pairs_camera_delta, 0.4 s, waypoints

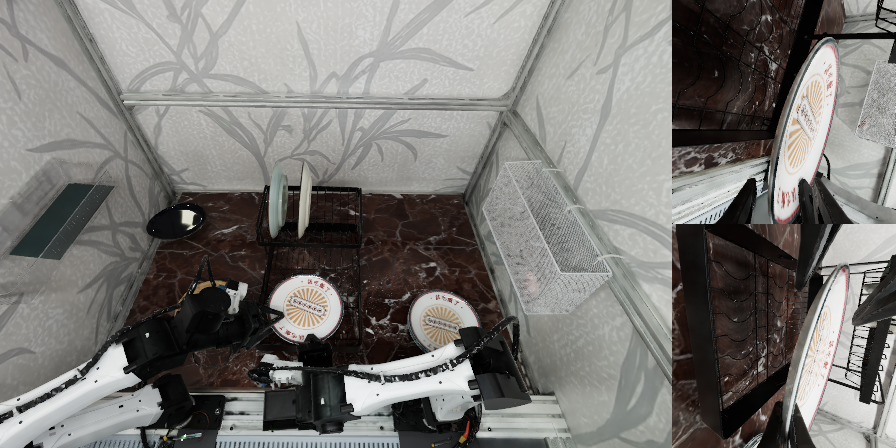R -55 257 694, -19 -33 92, -2 -94 -34, 5. L -139 218 704, 71 7 70, 52 -73 -45, 40. Camera 883, 1 -64 -77

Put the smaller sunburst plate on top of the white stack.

R: position x=+2 y=-4 z=-4 rotation rx=+0.8 ry=-0.7 rz=+0.9 grip=-5 | L: position x=-24 y=-4 z=-22 rotation rx=-0.5 ry=-0.7 rz=+0.0 grip=+1
